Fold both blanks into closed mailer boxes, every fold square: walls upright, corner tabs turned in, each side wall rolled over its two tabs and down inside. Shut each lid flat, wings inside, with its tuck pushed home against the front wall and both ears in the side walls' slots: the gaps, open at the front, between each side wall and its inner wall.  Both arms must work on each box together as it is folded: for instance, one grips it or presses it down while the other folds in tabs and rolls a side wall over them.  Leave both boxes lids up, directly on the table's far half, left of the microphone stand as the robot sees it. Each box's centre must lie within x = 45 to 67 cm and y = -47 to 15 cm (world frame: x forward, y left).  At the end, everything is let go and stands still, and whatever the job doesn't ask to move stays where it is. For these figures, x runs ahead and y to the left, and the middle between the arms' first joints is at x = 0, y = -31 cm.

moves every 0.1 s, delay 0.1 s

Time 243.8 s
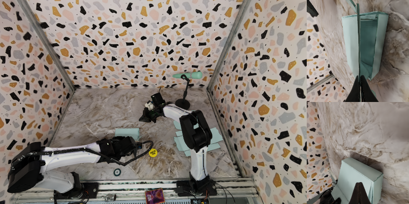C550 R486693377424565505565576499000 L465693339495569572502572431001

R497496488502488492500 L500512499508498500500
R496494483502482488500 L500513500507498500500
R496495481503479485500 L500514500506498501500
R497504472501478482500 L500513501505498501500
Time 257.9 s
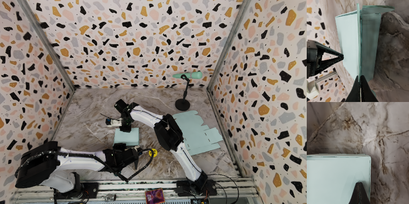C550 R459705363462592499492498600000 L465701338493559580504580441001

R501506503
R501506503
R501506503
R501506503
R501506503
R501506503
R501506503
R501506503
R501506503 L500500500500501500516
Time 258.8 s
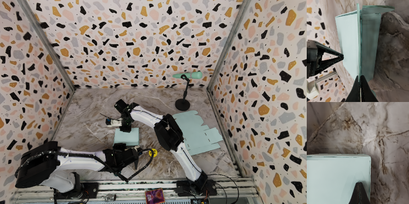C550 R459705363462592499492497600000 L465701338493559580504580441001

R501506503 L500500500500501500516
R502506503 L500500500500500499511
R502505502
R502505501
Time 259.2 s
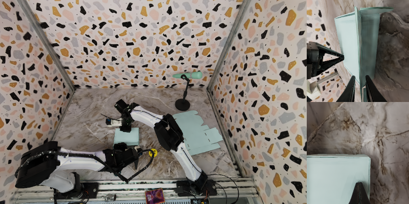C550 R459705364461592500492497600000 L465701338493559580500580441015

R502505501
R502505501 L500493490
R502505501 L500486480498498498500
R502505501 L500480475497498499500
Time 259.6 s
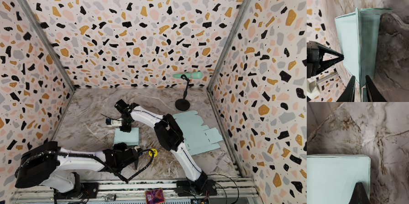C550 R459705364461592500492496600000 L465701336494560580501580440015

R502505501 L500476477497497499500
R502505501 L498483492491496500492
R502505501 L496490505485497501492
R502505501 L497497513481498501489
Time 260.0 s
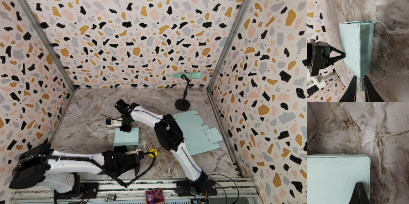C550 R459705364461592500492496600000 L468695332494565576505576435006

R502505501 L500501514479500501495
R502505501 L503512514479503501500
R502505501 L505520516480504502500
R502505501 L504522511485505503500
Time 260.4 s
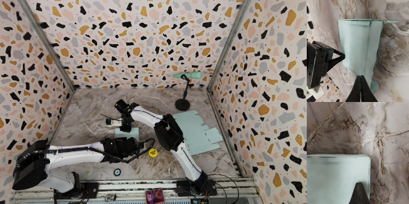C550 R459705364461592500492496600000 L466696339492577563509563423000

R502505501 L506514497490505501500
R502505501 L509505486495505499500
R502505501 L508502486497504499500
R502505501 L504505487498502499500
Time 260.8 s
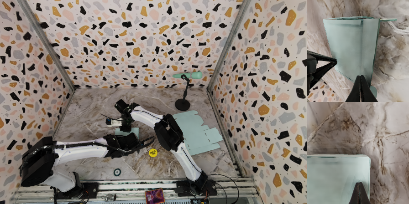C550 R459705364461592500492496600000 L468699338493581558505558419000

R502505501 L500508489
R502505501 L498508491
R502505501 L499508492
R502505501 L500509494
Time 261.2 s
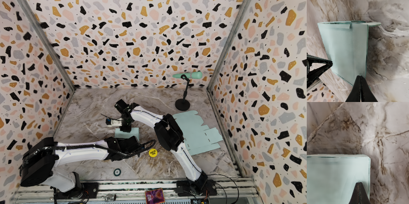C550 R459705364461592500492496600000 L468701336494582557505558418000

R502505501 L500509495
R502505501 L499510496
R502505501 L499511497
R502505501 L499511497
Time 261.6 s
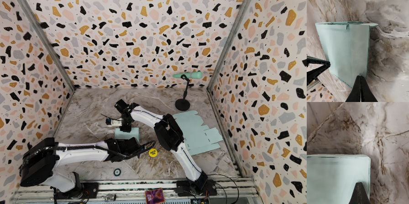C550 R459705364461592500492496600000 L468702336495582558506558419000

R502505501 L499511497
R502505501 L499510497
R502505501 L498510497
R502505501 L498509497
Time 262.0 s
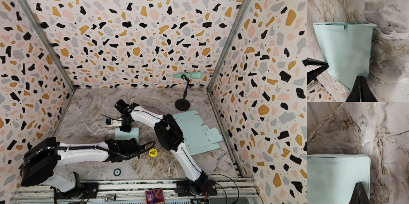C550 R459705364461592500492496600000 L468704336495581558507558419000

R502505501 L498508497
R502505501 L498507497
R502505501 L498507497
R502505501 L498507497
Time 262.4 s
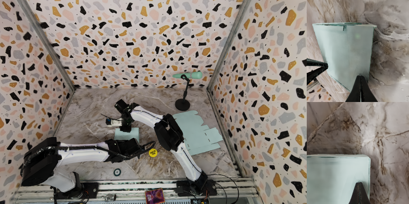C550 R459705364461592500492496600000 L468704336495581558507558419000

R502505501 L498506497
R502505501 L498504497
R502505501 L499502498
R502505501
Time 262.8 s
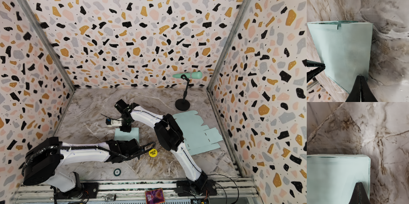C550 R459705364461592500492496600000 L468706335494582557506557418000

R502505501
R502505501
R502505501
R502505501
R502505501
R502505501
R502505501 L500501500
R502505501 L500502501
R502505501 L500504501
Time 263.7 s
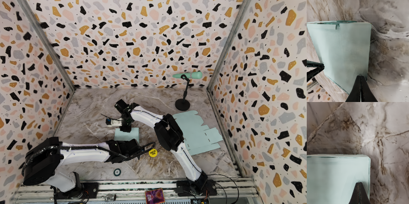C550 R459705364461592500492496600000 L468706335494582557506557418000

R502505501 L500504501
R502505501 L500506503
R502505501 L500506505
R502505501 L501505504
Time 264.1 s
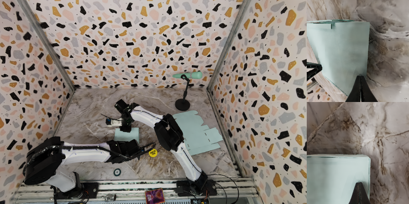C550 R459705364461592500492496600000 L468708335493582556505556418000

R502505501 L501502504
R502505501 L501500504
R502505501 L501499504
R502505501 L500499503
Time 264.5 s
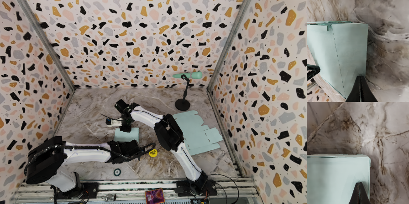C550 R459705364461592500492496600000 L468708335494582556506556418000

R502505501 L500499503
R502505501 L500500503
R502505501 L500500502
R502505501
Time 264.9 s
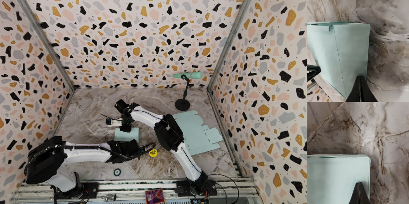C550 R459705364461592500492496600000 L468708336494582556505557418000

R502505501
R502505501
R502505501
R502505501
R502505501
R502505501
R502505501 L499503502
R502505501 L499505505
R502505501 L499506508
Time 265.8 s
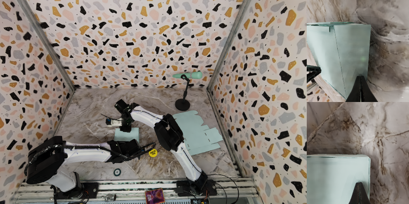C550 R459705364461592500492496600000 L468709336494582556505557418000

R502505501 L500506508
R502505501 L502503506
R502505501 L502502506
R502505500 L502502507
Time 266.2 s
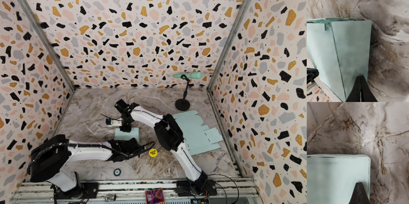C550 R459705364461592500492496600000 L467711338493582556505557418000

R502505501 L502502506
R502505501 L502501505
R502505501 L502500504
R502505500 L502500504
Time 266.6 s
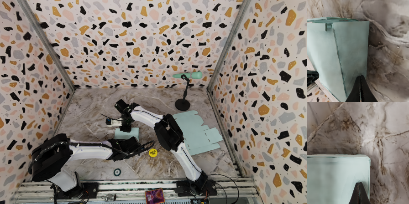C550 R459705364461592500492496600000 L467711340493582556505557418000

R502505500 L502499505
R502505500 L502499504
R502505500 L502499503
R502505500 L502498502
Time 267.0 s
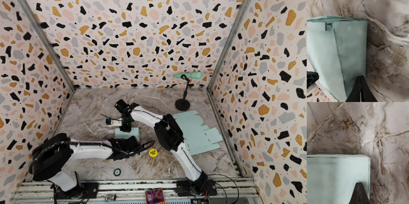C550 R459705364461592500492496600000 L467712341493583556505556418000

R502505500 L502498502
R502505500 L502498502
R502505500 L502498502
R502505500 L502498502
R502505500 L502498502
R503505500 L502499502
R502505500 L502498502
R503505500 L502498502
R502505500 L502498502
R503505500 L502499501
R502505500 L502499501
R502505500 L502499501
R502505500 L502499503
R502505500 L502499504
R502505500 L503500505
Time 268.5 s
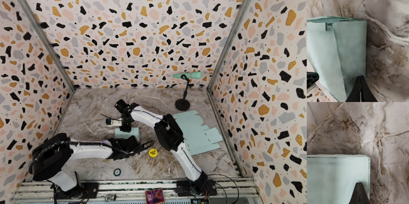C550 R459705364460592501492496600000 L467712341494582556505557418000

R503505500 L502500504
R503505500 L502500502
R503505499 L502499502
R503505499 L502499501
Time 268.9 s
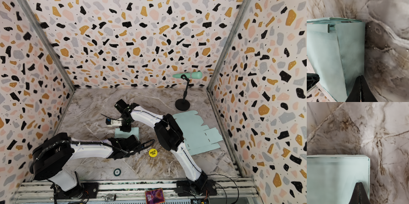C550 R459705364460592501492496600000 L467712342494582556505557418000

R503505499 L502499501
R503505499 L501499501
R503505499 L501499501
R503505499 L501499501
R503505499 L501499501
R503505499
R503505499
R503505499
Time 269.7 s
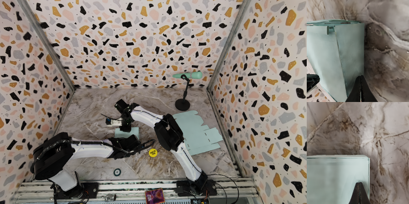C550 R459705365460592501492495600000 L468712342494583556505556418000

R503505498
R503505498
R503505498
R503505498
R506490499 L502496494
R509475499 L503492487
R512465499 L504490483
R522458499498504500500 L501491482
R529451501498507503500 L496492483
R535446500498510504500 L494492486
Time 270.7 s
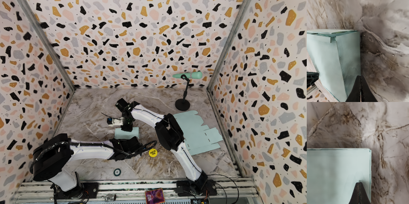C550 R465705364466594498494500600000 L471710339496583556505556418000

R539443500498514507500 L494494489501484492500
R539446499498516508500 L494495492502470482500
R534455497497516508500 L493496493502465478500
R531461499497516509500 L493496494502459474500
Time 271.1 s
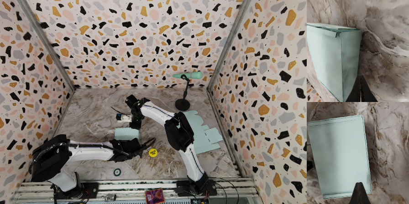C550 R480697365467594500509504600000 L471709338495583556528555421000

R531463499496517510500 L494496494502455471500
R527463499497516511500 L494496494502457472500
R528461501498517511500 L494496495503455471500
R529462501499517512500 L494496494503453469500
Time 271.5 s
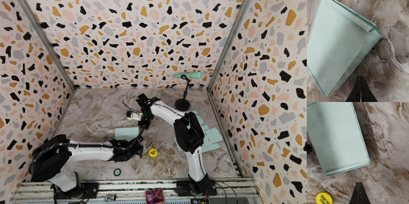C550 R493696365466594500527510596000 L471709338495583556570543443000

R526465499499515511500 L494496494502456472500
R528466500498516510500 L494496495503455471500
R529466501498517510500 L494497494503453469500
R527468500498515510500 L494497494502457472500
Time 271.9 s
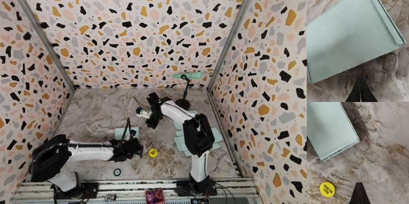C550 R505694365464593502543515589000 L471709338495583556597518482000

R530469498498516510500 L494497495502470481517
R531470497498516510500 L494497496501482490517
R529471496498514509500 L494497497501491496513
R531473497498514509500 L494497498500495499519
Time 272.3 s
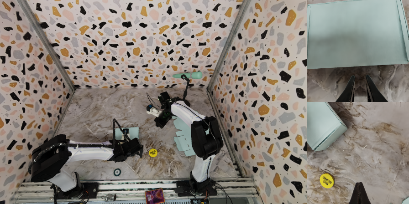C550 R518693366462593504557520579000 L471708338495583556600502506017

R532475497498514508500 L494498498500498501518
R533478495497514508500 L494499498500499501509
R534478495497514508500 L493500499500499502518
R534478495498514508500 L493500499500499502518
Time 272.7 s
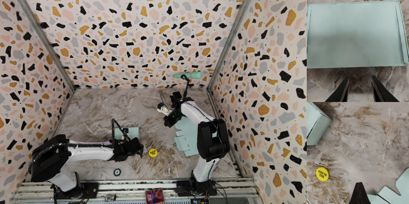C550 R531693366462592506569524568000 L471708339496583556600500507043

R533478495498513508500 L493500499500500502509
R533477495498513508500 L494500500499500503518
R534477495498513508500 L494500500499500503518
R532477494499512507500 L494501500499500503509
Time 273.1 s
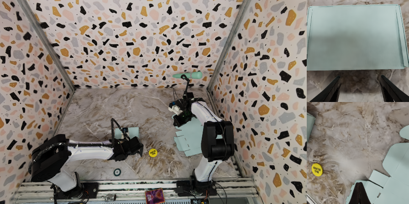C550 R545693367461592508579530553000 L472707340496582557600498509069

R533477494499511507500 L492504506499500504500
R532476495499511507500 L491507513498500504500
R532476496499511507500 L492508518498500504500
R533476499499512506500 L494508517498501504500
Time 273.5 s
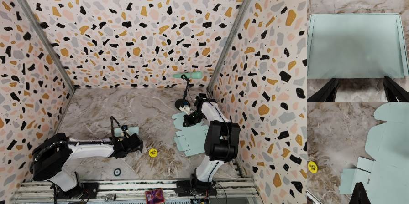C550 R560693365460591509586534538000 L470707346494582557599499512069

R533476501499512506500 L496508513498502503500
R532478502498511506500 L497508511498502503500
R533480501498512507500 L497508512497501503500
R534480501498512507500 L498508513497501503500
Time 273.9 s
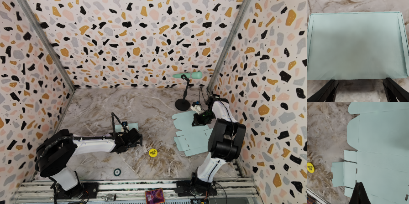C550 R573691366460591511590536523000 L470708352493581558599500513069

R533479500498512506500 L497508512497501502500
R533479501498513506500 L496508516497500502500
R533479501497514506500 L495507521497500502500
R525480500498512505500 L497507518497500502500
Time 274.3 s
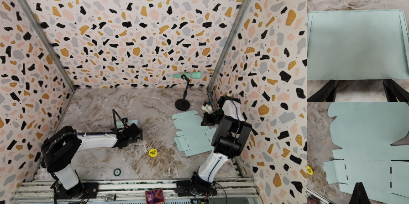C550 R587691366460591513592539508000 L469709359491582557599500515069

R511481500499508505500 L496507520497500502500
R499481499501504504500 L496507523497500502500
R494481500501502503500 L495508529497499502500
R494481502502501503500 L494508531497498502500
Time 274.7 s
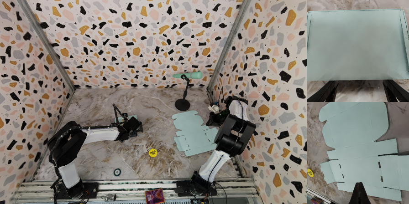C550 R592690366460590514591540501000 L468709370489581557598499519069

R494481502502501503500 L494508530497499502500
R495481502503501503500 L494508529497499502500
R495484502503501503500 L493508529497499503500
R495488501502501502500 L493508529497499503500
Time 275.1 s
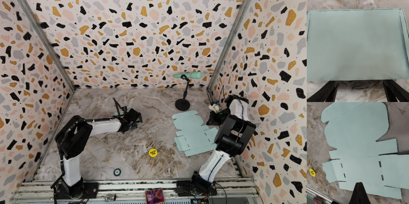C550 R592688366459590514591542501000 L466709383487581558597499524069

R496491501 L492509528498499503500
R498493501 L490510526498499504500
R499494501 L489511526499499504500
R499495501 L490510528500498504500
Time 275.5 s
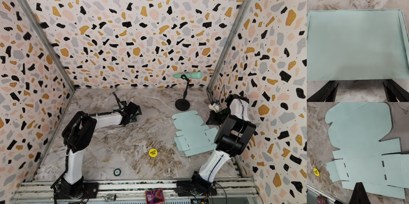C550 R591687366457589515590543500000 L463710395484579559596499528069

R500496501 L490509529501498504500
L489508531502497504500
L488507532502497505500
L486506533503497505500
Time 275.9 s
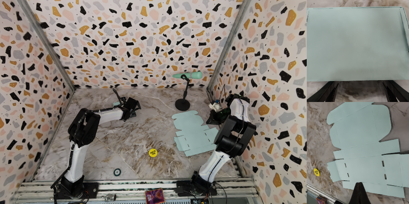C550 R591686366458589516590543500000 L461711407481577560595498532069

L486505531503497505500
L485505528502496506500
L487504525502497505500
L488503522501497505500
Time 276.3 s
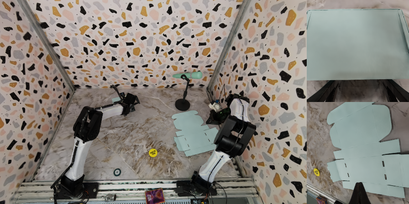C550 R591686367458589516590543500000 L457711419478574564593497536069

L489505514500497506500
L490506511500497506500
L492508502498498506500
L494509497497499505500
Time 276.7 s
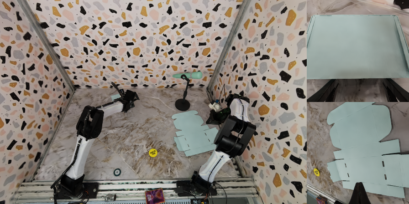C550 R591686367458589516590543500000 L455710425475571566592497538069

L500499484497500504500
L505489473497500504500
L505488472497500504500
L508479469498500503500
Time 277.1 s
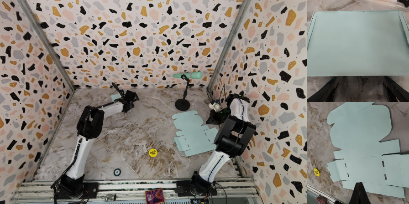C550 R591686367458589516590543500000 L455712422473572563592501539069

L511470469
L509467469
L507469472
L504474476
